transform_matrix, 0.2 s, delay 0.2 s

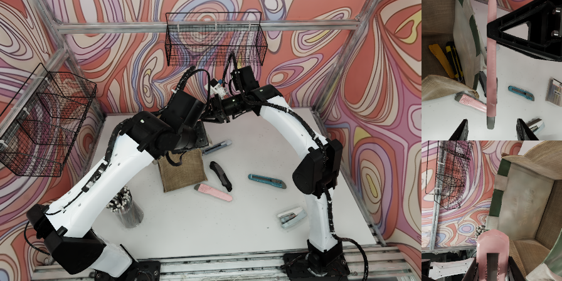R 410 56 306, -2 93 -38, 33 -35 -88, 27. L 302 68 324, 58 -27 -77, 3 -94 35, 48. Camera -110 46 827, 62 -3 -78, -5 -100 0
right matrix: 0.943 0.333 -0.017 0.410 0.140 -0.350 0.926 0.056 0.302 -0.876 -0.376 0.306; gripper: 0.027
left matrix: 0.812 0.026 0.582 0.302 0.223 -0.937 -0.268 0.068 0.539 0.348 -0.767 0.324; gripper: 0.048

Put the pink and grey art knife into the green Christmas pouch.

right gripper: 0.016
left matrix: 0.814 0.026 0.580 0.323 0.222 -0.937 -0.270 0.057 0.536 0.349 -0.769 0.295; gripper: 0.049
